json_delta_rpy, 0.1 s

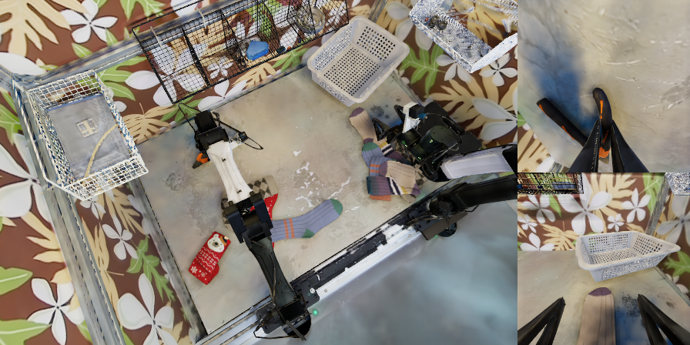R 357 -305 121, 99 -2 -16, -2 -100 1, 95. L 565 261 15, 23 0 -97, -97 1 -23, 15. Camera 207 288 856, 25 -14 -96, -50 -87 0

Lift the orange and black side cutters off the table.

{"right": {"position": {"x": -0.3, "y": 5.7, "z": 2.2}, "rotation": {"roll": 2.4, "pitch": -0.2, "yaw": 1.2}}, "left": {"position": {"x": -1.0, "y": -1.3, "z": 9.2}, "grip": 0.00}}
